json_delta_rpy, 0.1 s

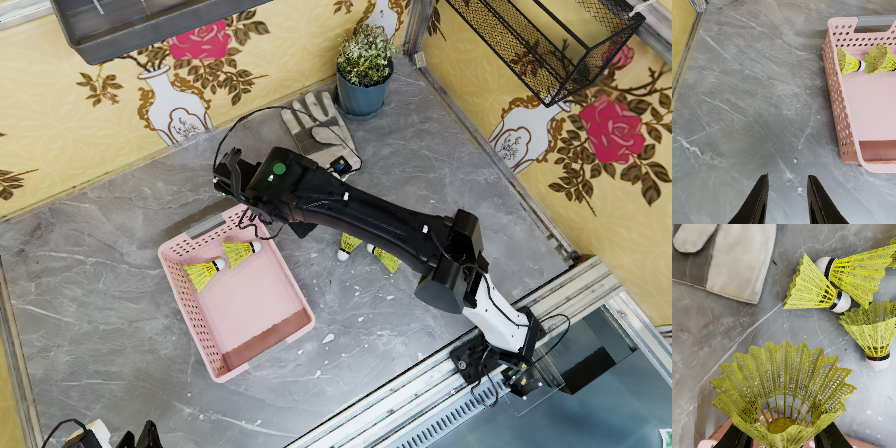R 409 -79 129, 25 -26 -93, -95 -23 -19, 40. L 185 303 173, 74 0 -67, 0 -100 0, 30. Camera 155 -3 754, 29 -17 -94, -48 -88 1

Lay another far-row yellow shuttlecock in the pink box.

{"right": {"position": {"x": -0.2, "y": 0.5, "z": 0.1}, "rotation": {"roll": 0.2, "pitch": -0.1, "yaw": 0.2}, "grip": 0.39}}
